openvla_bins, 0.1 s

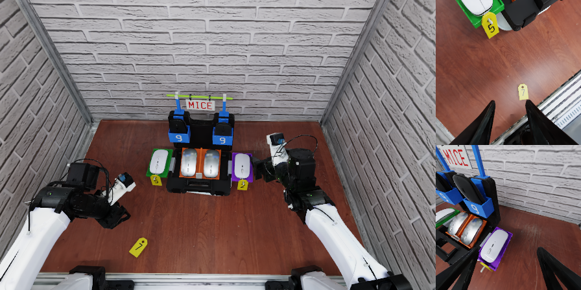R 157 35 804, -35 -44 83, 93 -28 24, 92. L -302 208 760, 27 36 89, 78 46 -42, 52. Camera 881, 2 -63 -77

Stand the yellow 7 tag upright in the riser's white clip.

137 133 122 127 125 124 255 132 133 131 119 123 131 143
